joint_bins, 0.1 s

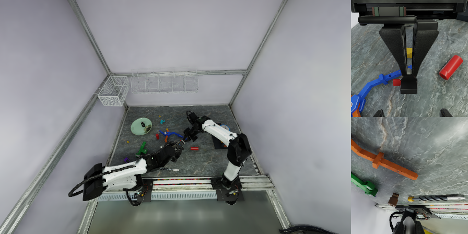R joints 33 103 85 -62 -32 78, 262 -25 137, -16 54 -83, -70 -65 -29, 9. L joints -66 63 36 -4 -25 6, 202 22 171, 69 -54 -49, -71 -64 -29, 47. Camera -108 38 889, 62 0 -78, -2 -100 -1

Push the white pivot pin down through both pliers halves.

128 128 127 128 128 128 0 128 128 127 130 127 128 130
